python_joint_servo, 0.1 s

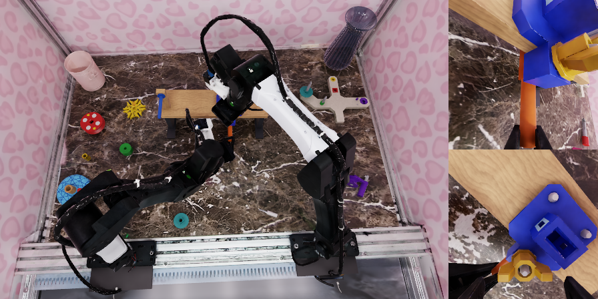R joints 35 123 124 -76 1 -9, 387 -40 169, 18 14 -97, 69 -73 3, 75. L joints -50 102 45 29 -14 -59, 326 -33 87, 71 -51 -49, -3 -71 70, 13. Camera 5 -2 879, 34 -1 -94, -4 -100 0
right.servo_j([0.604, 2.141, 2.157, -1.332, 0.022, -0.164])
right.gripper.move(0.075)
left.servo_j([-0.874, 1.785, 0.786, 0.501, -0.238, -1.037])
left.gripper.move(0.013)

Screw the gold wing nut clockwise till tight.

right.servo_j([0.597, 2.123, 2.158, -1.324, -0.015, -0.181])
left.gripper.move(0.000)
